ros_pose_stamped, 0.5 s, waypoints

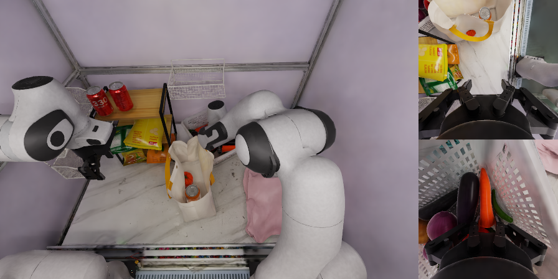R 594 -128 38, 5 -7 -100, -100 -1 -5, 35. L 304 277 340, 0 0 -100, -100 1 0, 76. Camera -33 -81 881, 63 1 -77, -1 -100 -2
right_pose: {position: {x: 0.5939, y: -0.1284, z: 0.0383}, orientation: {x: 0.710, y: -0.703, z: 0.041, w: 0.008}}
right_gripper: {position: 0.0347}
left_pose: {position: {x: 0.3039, y: 0.2769, z: 0.3395}, orientation: {x: 0.703, y: -0.711, z: 0.001, w: 0.001}}
left_gripper: {position: 0.0765}

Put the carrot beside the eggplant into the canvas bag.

right_pose: {position: {x: 0.5726, y: -0.1197, z: 0.2530}, orientation: {x: 0.873, y: -0.476, z: 0.060, w: 0.089}}
right_gripper: {position: 0.0001}
left_pose: {position: {x: 0.3040, y: 0.2771, z: 0.3395}, orientation: {x: 0.703, y: -0.711, z: 0.001, w: 0.001}}
left_gripper: {position: 0.0773}
